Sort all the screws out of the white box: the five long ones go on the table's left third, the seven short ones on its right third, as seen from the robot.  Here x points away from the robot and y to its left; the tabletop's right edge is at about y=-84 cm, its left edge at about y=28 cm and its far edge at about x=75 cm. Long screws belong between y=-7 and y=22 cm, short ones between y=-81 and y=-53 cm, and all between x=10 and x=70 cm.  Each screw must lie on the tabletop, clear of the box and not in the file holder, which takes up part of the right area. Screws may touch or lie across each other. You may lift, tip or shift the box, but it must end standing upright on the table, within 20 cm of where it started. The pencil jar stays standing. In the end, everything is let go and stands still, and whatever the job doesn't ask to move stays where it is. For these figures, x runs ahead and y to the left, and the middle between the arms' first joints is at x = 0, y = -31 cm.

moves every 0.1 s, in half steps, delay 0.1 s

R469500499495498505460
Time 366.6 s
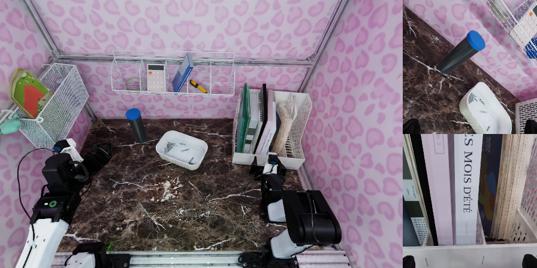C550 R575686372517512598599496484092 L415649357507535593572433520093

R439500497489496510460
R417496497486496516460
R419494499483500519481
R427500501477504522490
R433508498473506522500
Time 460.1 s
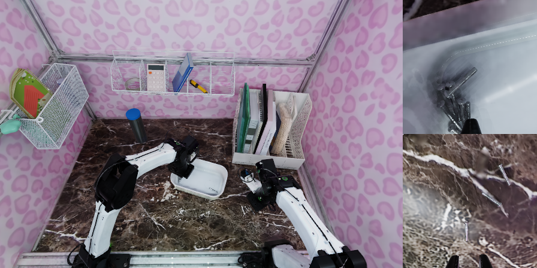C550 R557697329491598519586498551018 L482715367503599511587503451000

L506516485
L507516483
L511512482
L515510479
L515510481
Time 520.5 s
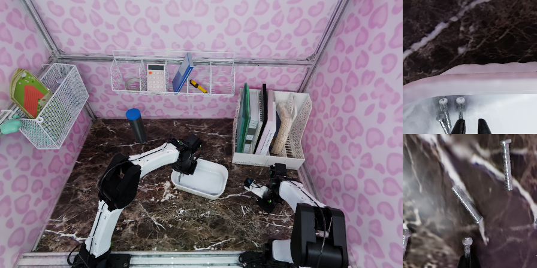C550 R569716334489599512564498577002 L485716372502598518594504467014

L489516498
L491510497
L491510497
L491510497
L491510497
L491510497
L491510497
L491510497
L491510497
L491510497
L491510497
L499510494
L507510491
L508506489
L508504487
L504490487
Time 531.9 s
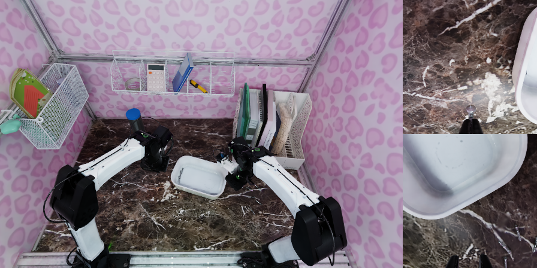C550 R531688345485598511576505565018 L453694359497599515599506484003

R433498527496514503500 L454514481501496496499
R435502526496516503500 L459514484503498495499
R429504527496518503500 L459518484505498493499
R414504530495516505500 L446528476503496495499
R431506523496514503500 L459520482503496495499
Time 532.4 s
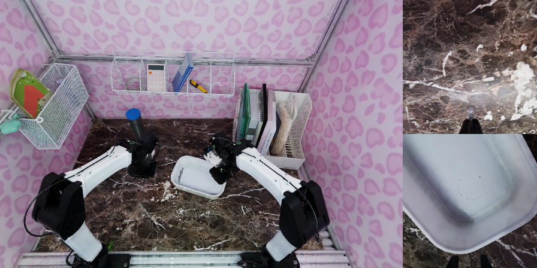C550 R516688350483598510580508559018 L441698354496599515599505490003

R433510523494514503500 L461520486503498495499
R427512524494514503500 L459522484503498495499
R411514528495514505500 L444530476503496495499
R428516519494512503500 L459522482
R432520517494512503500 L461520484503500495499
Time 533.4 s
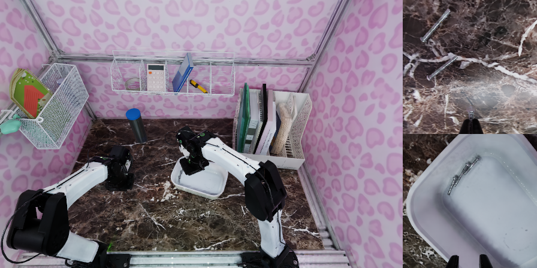C550 R490691358480598509587514547018 L420708347495599515600505501003

R448526506494508503500 L476518490
R452526505494506503500 L480516489503502495499
R458526503494504501500 L486512490
R466524501494504501500 L491508491
R470522501 L493508493504502497499
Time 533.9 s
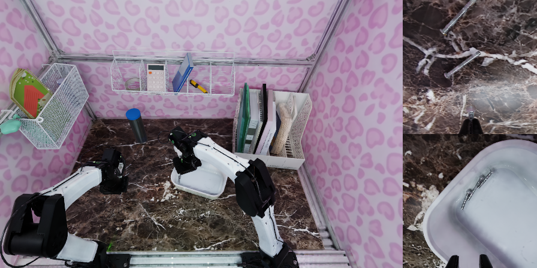C550 R484693360479597508589516543018 L416710345496599516600504503003

R471522498 L493508493
R469522499496502501500 L493510491
R469524499 L493508493
R475524498 L497506492
R480522499 L501504496
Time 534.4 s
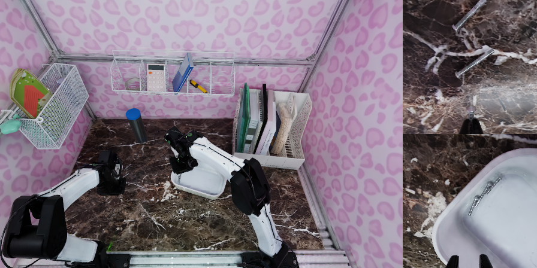C550 R481694360478597508590517541018 L413711345495599516600505503003

R484520499 L505504495
R486518498 L505504495
R486518498 L505504495
R486518498 L505504495
R488516498 L505502495
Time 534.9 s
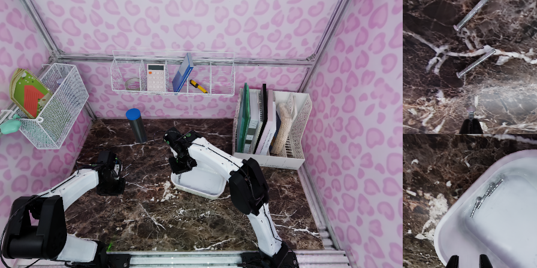C550 R480695360479597507590517541018 L413711344496599516600504502003

R492510499 L504500497
R496500501
R496496503
R498496502
R498496502
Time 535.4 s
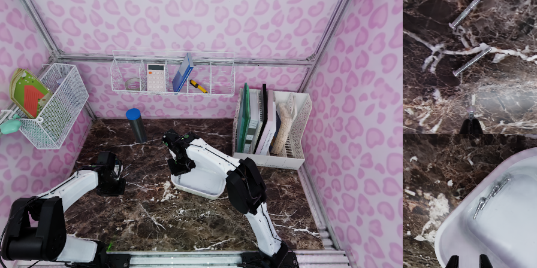C550 R479697359479598506589517541018 L414711344497599517600503502003

R498496502
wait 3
R498524502500498500494 L500506500
R496550503500496498494 L500512500
R498572500 L500516500
R505586495497496494500 L500518500
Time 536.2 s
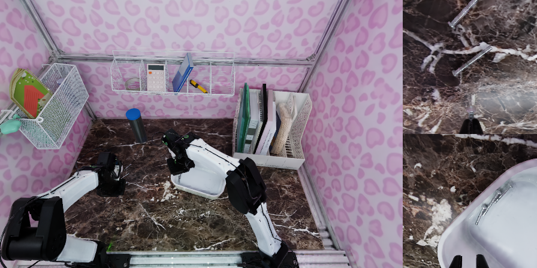C550 R478699361477597508589518542013 L414712344497598517600503502003

R507584493497496494500 L500516502
R503558495 L500514502
R502544498 L500514502
R502540498 L500518500
R507546493 L500520498
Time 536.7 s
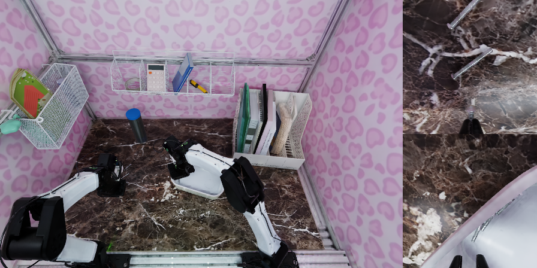C550 R478708361477597508589518542013 L414713344497598519600503502003

R509548493497498494500 L500520498
R509546491497498494500 L500518498
R509546491497496494500 L500518500
R511544490497498494500 L500520500
R511542490497498494500 L500518500
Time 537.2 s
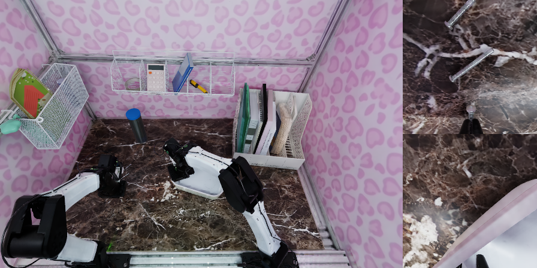C550 R477712361477597508589518542013 L414716344497598518600503502003

R513536490495498495500 L500516498
R513532490495498495500 L500512498
R513528490495498495500 L500510498
R513528490495498493500 L500510498
R514528488495498493500 L500510498
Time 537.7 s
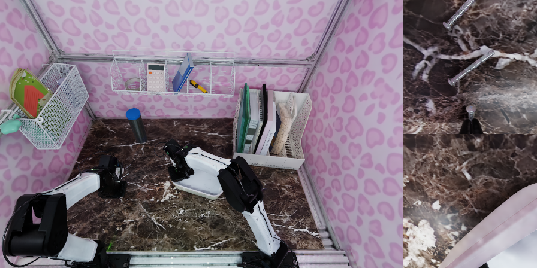C550 R477713361477597508589518542013 L414716344497598518600503502003

R514528488495498493500 L500508498
R513524490495498495500 L500504498
R509514494
R504506497
hold
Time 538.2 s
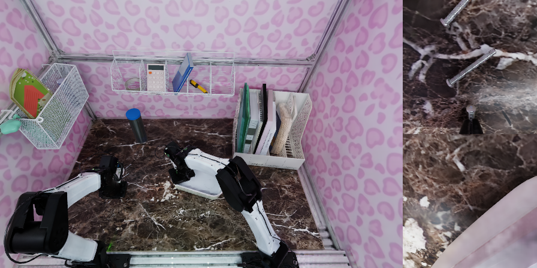C550 R478716360479598506589517542013 L414717344497599517600503502003

hold
hold
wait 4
R502502500500500498487 L500500500500498500518
R502502500500500498487 L500500500500498498518
L500500500500500500513
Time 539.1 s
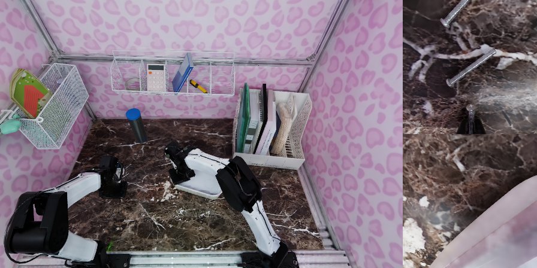C550 R478716360479598506589517543003 L414717344497599517600503502019

hold
hold
hold
R502460498 L500462500
R504418497 L500422500
R500380500 L501384504
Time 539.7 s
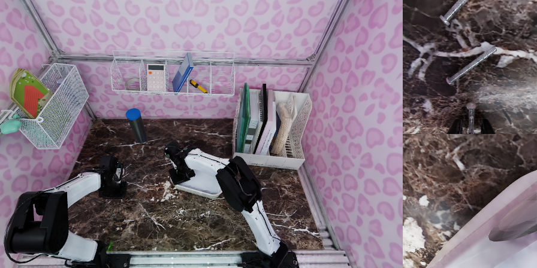C550 R480715359481598504589516542002 L414715343497599514600503502019

R493352507505500505498 L499362508
R495376505507500505498 L501404494
R502412500505500505498 L501454480492500499500
R505440495 L500488474490500500500
R502446500505500505498 L500490486494500499500
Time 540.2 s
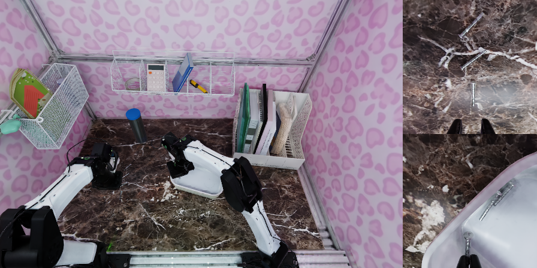C550 R479703359483598502589515542002 L413699344497599517600503502019

R497446505507500507498 L501488496
R493444507509500509498 L500488500
R491446509509500509498 L501486504
R491456509509500509498 L501488506
R493476507505500505498 L501490506
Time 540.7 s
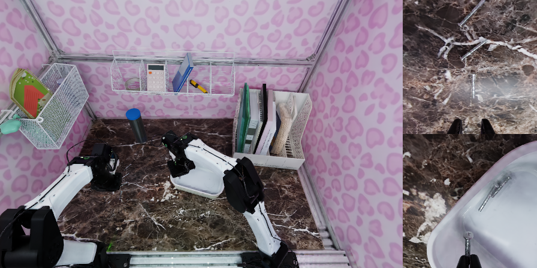C550 R479696360479598506589516543002 L414699344497599515600503502019

L501494504
R500510500 L500496502
R500512500
R500512500
R500512500
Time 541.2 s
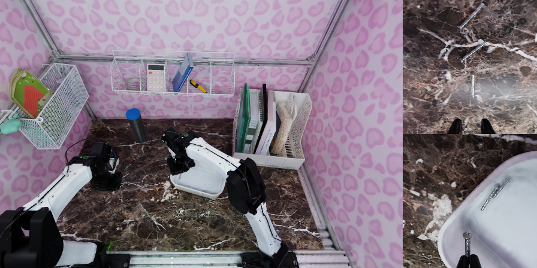C550 R479695360478597506589517543002 L414698344497599516600503502019

R500512500
R500512500
R500512500
R500512500
R500510500
R500508500
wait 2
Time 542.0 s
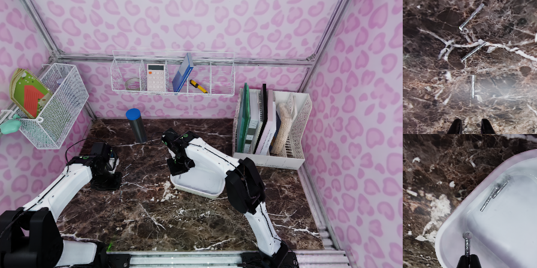C550 R479697360479598506589516543002 L414698344497599516600502502019

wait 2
R528488496502506500498 L517496507
R555476489502512500498 L536492512498500502500
R578466482502516498498 L552488520
R566452492506516501498 L543494514
R564444498511518504498 L536500509493496505500
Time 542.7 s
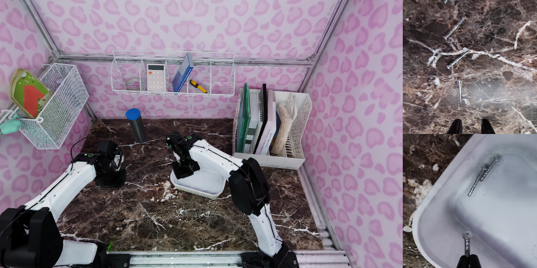C550 R487696357482598504591515539002 L421695348499598519600501499019

R573454490509520503498 L535500505491494507500
R590464482506522499498 L544496511493496509500
R572468493506520499498 L533500507493496507500
R570470495508520501498 L530500508493494509500
R575476490508520499498 L533500507493494509500
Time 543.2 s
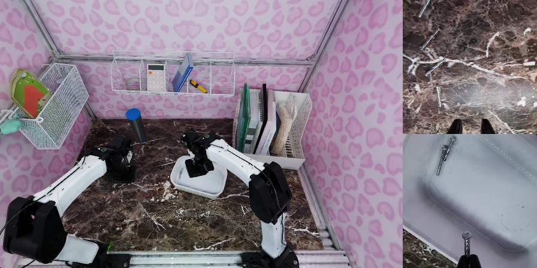C550 R501691354482598507594515530002 L430693351498598518600502499019

R594482479506522497498 L544496511493496509500
R575478490508518499498 L533500507493496509500
R574480492510518498498 L530500508493496509500
R575486490508518499498 L531502505494496511500
R592492481506520497498 L542498510494496511500
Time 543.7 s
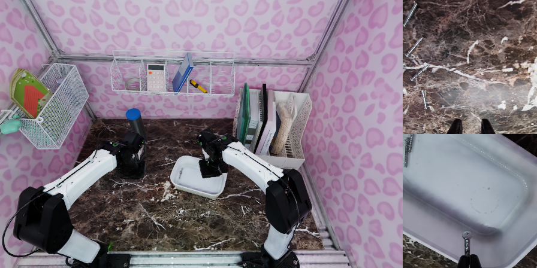C550 R514689352484598509597513521002 L438691354497598518600503498019

R573490489506518497498 L531502505494496511500
R571492489508516497498 L530504508496496511500
R577500486508516497498 L532504507494496511500
R592508479505518495498 L542502512496498511500
R575502486506514497498 L532506507496496511500
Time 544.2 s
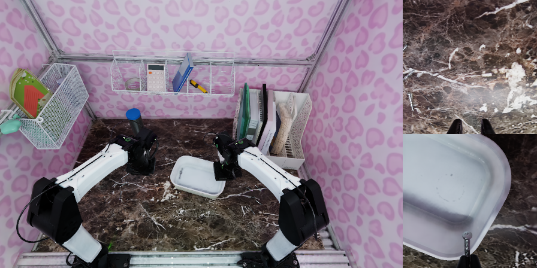C550 R531690349488599511599512507002 L449688358496598519600504497019

R569504491508512497498 L529510506496496513500
R571512489508512497498 L532512507496496513500
R584520481505514495498 L545510513496498513500
R569512485505512495498 L532512507496498513500
R565516488508510497498 L530516508498496512500
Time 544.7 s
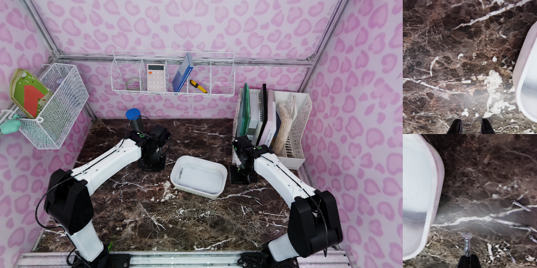C550 R544693346490599511599510497002 L458688361495598519600505496019

R569524489508512497498 L532520507498496512500
R580532483505514495498 L543522514498498512500
R561522488505512495498 L532522509498498512500
R557524491508510497498 L530526508498498512500
R564530492507510495498 L530530509498498512500
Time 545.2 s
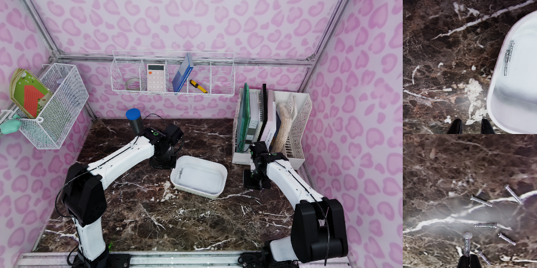C550 R558700344493599512599509487002 L467689363494598520600507496019

R573538487507514495498 L539534514500498512500
R557528491507510495498 L530532509500498512500
R547524493508508497498 L523532506500498512500
R542518497510506496498 L517528507500498512500
R541520493508506497498 L518528509500498512500
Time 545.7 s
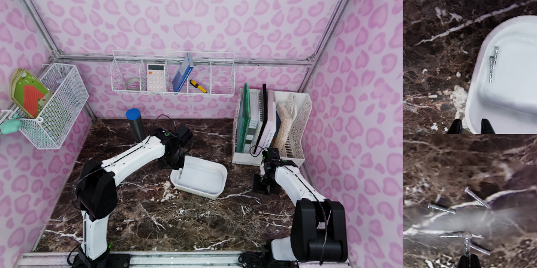C550 R569706342495599513597508479002 L474692366493598520600508496019

R535518492505506495498 L515530506500498512500
R527514494505504495498 L511528502500498512500
R523514494 L506526501500500512500
R521514491502504498498 L506524501500500510500
R520516489 L504524501500500510500
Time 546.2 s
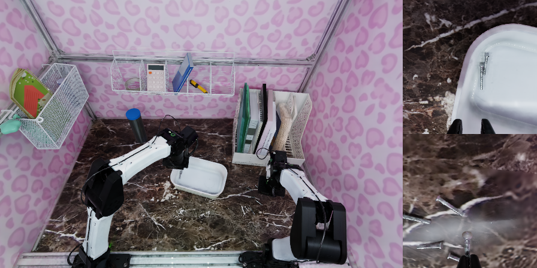C550 R573708342496599516597507476002 L477694367492597521599509496019

R519516489 L507524503500498510500
R518520487500504498498 L509524503500498510500
R512518488 L504524501500498510500
R508514489 L500522498500500510500
R504510489 L496522499500500510500
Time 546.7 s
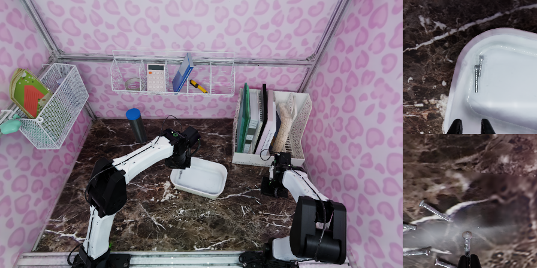C550 R576709342497599516597507475002 L478695367492597521599509496019

R504510487 L496520499500500510500
R504510487 L495520497500500510500
R504510487 L495522497498500511500
R502506489 L495520497498500511500
R501500496 L495516497497498509500
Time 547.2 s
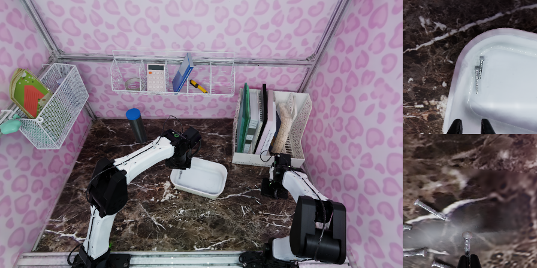C550 R576711341497599515596507474002 L478697367489597521599512495019

L496504499
R502496502 L498494500
R502496502 L500492500
L500496500
hold
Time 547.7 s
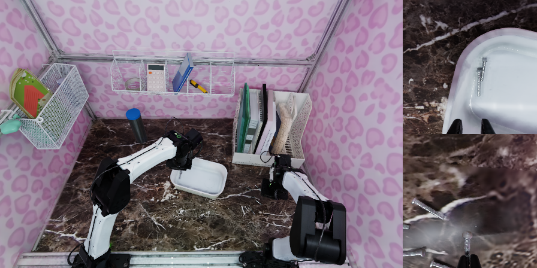C550 R576711341497599516596507474002 L478697368487597521599514497019

hold
hold
hold
R500506498 L501526496504490499493
R500512498 L501552492508480499493
R500516500 L501572492508482499500
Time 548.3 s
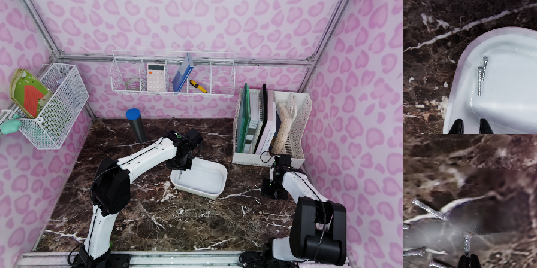C550 R576711340498599516596507474002 L478700367486597521599515500013

R500514502 L502570498508488497500
R501514504 L503556508508494497500
R501512504 L504538512508496497500
R500514502 L503536508
R498516500 L499536504
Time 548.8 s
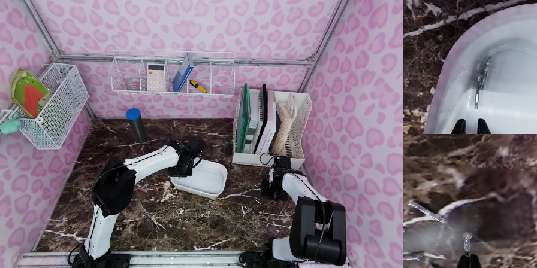C550 R576712341498598518596507474002 L478709366485596523599514505013

R498518498 L496540501
R498518498 L495540497
R498516500 L495530497
R498516500 L495528497
R498518498 L495528497
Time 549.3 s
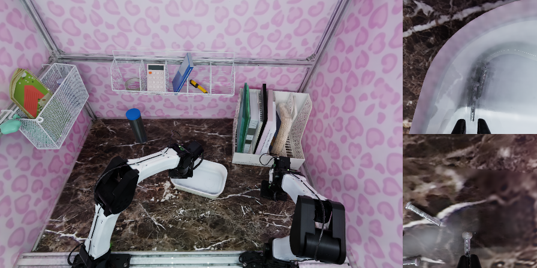C550 R576714341498598518596507474002 L478713366486596524599513505013

R498520498 L493534497
R498518498 L493534495
R498514498 L493528495
R498512498 L493520495
R498510498 L493516495
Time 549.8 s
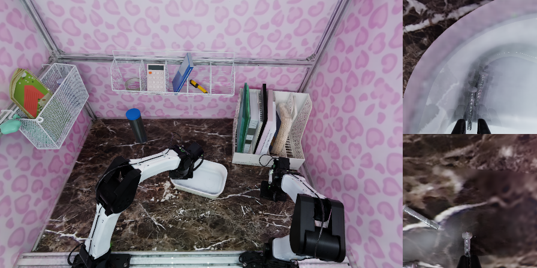C550 R576715341498598518596507474002 L479715367486596524599513506013

R498510498 L493516495
R498510498 L493514495
R498508498 L495510497
R500504500 L498504498
L498504498
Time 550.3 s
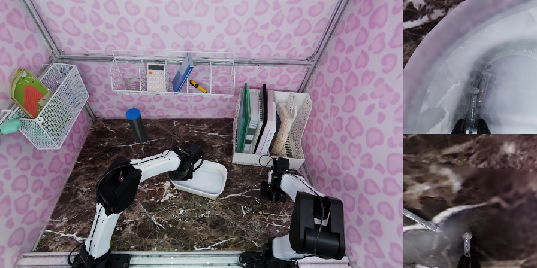C550 R576716341498599516596506474002 L478717366485596524599514505013

L498504498
L498504498
L498504498
L498504498
L498504498
L498504498
hold
L498504498
R500498502500500500517 L500504498498500500488
R500500502500500500517 L500504498498500500488
R498500502500500500512 L497502496
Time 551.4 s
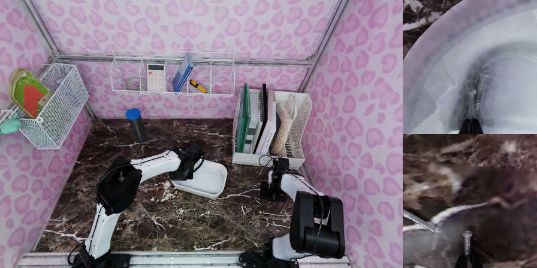C550 R576716340498599515596506474018 L478717366486596525599513505003

R500498502 L497502496
L497502496
L497502496
R500458502 L497462496
R498420502 L497420494
R500386502 L499382496
R499372494 L507354505
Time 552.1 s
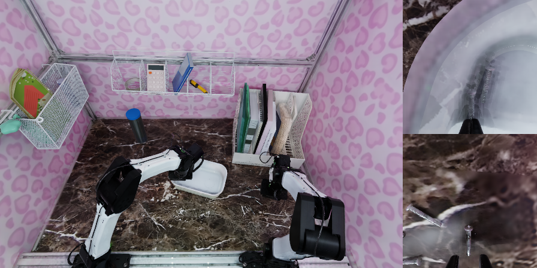C550 R577707344498598518596507474018 L477713365482596521598517505003

R497416478494500501500 L505378503505500493499
R493464467488500502500 L500410498505500493499
R492498463486500502500 L497442494503500493499
R495502470490500502500 L502454500505500493499
R497500482 L509454505507500491499
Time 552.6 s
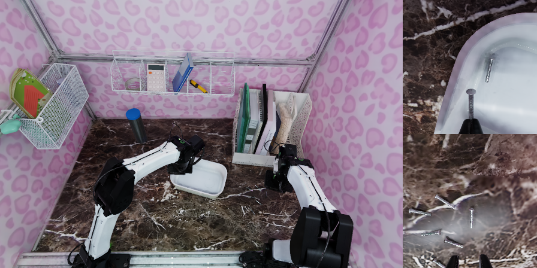C550 R576697343498599517596507474018 L477703365481596520598518505003

R498500486 L511454506509500491499
R498500490 L511456508508500489499
R499500492 L509464509507500491499
R499502494 L507478505505500495499
R499504496 L504496501
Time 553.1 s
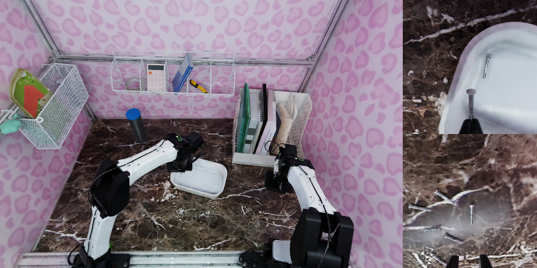C550 R576696342498599517596506474018 L478697366486596524599513505003

R500504498 L500508498
L498508500
L498508500
L498508500
L498508500
L498508500
L498508500
L498508500
L498508500
R473492508 L478496503498496500499
R446486517502498500500 L459484507498494500499
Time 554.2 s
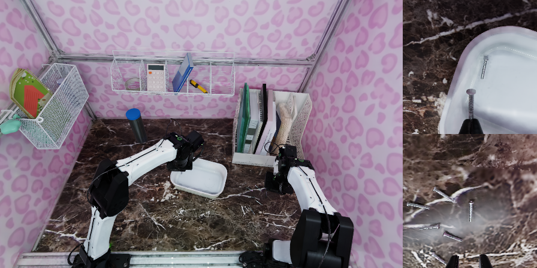C550 R574697341498599516597506475018 L478697366485596524599514506003

R421478525502496500500 L443470509498492498499
R443478523 L455466509499494496499
R446476529504504499500 L455460507501496494499
R442478527504506497500 L452464505499498494499
R422478532 L440468505497496494499
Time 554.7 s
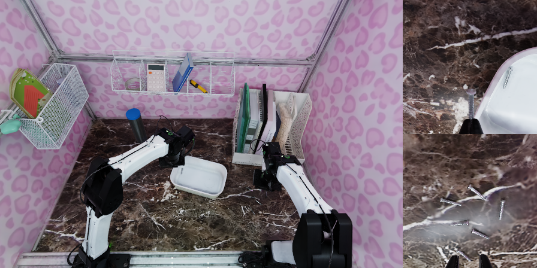C550 R560694344498599516598505480018 L467694369484596522598513513003

R444480527 L454474505
R446482527504506499500 L452480504499498496499
R442484527504506497500 L452486502499500496499
R420480533504502497500 L442490505499498496499
R440484528 L457486511503500493499
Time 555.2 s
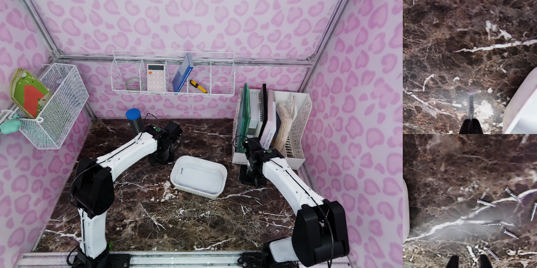C550 R548692348498598517598505482018 L457693370483597518597514518003

R444486527504504499500 L458490515505500493499
R440486528506504499500 L458496515505500493499
R418484535506502499500 L450500516505500493499
R438486530506502499500 L462496516505500493499
R440490530506504499500 L462498518505500493499
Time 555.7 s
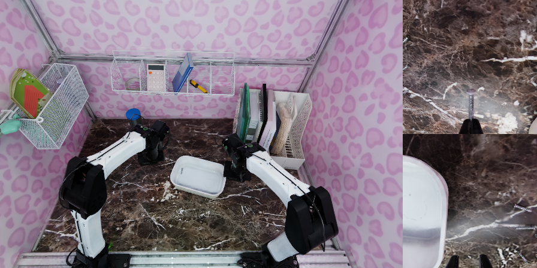C550 R534690352497598519599506485018 L445696372483597517596513524003

R438492530506504499500 L462500518507502493499
R416490535506502501500 L452506520505500493499
R438492528 L464500516505500493499
R440494528506502501500 L465500522507500493499
R436496530506502499500 L463506522507502493499
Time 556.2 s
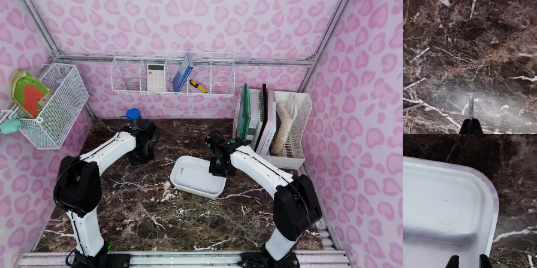C550 R523690356497598521599506485018 L435699375483597516595512529003

R415496538506500501500 L453512524507502493499
R434500529 L465504522507502495499
R440502528504502499500 L466504526507502495499
R436504530506502499500 L466508530507502495499
R417504539508500501500 L457518533505500495499
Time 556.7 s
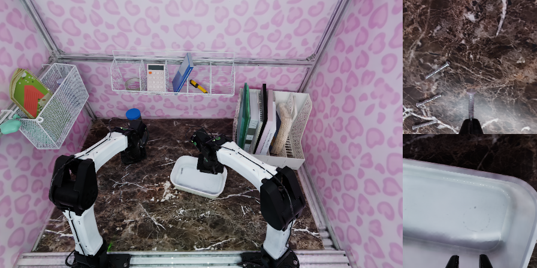C550 R509690361496597523599507487018 L427702378485597518595509531003

R435506526506498501500 L466518526503500495499
R438508528 L466526530
R434510533506500501500 L469532533501504496499
R419512541509500503500 L466534540501502496499
R435514526 L469524537
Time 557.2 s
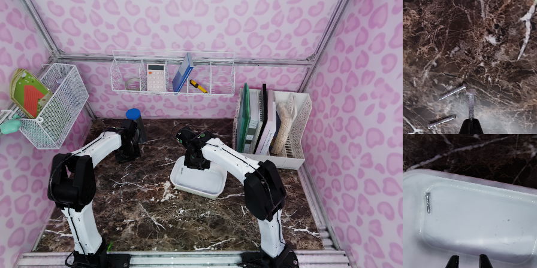C550 R495692366494596526599509490018 L418707382485597517593508535003

R447514525504500501500 L478514542505502495499
R455510525 L487508545507504495499
R455510525504500501500 L489508546508504497499
R460514518 L490508540506504497499
R465516512502498500500 L491508534
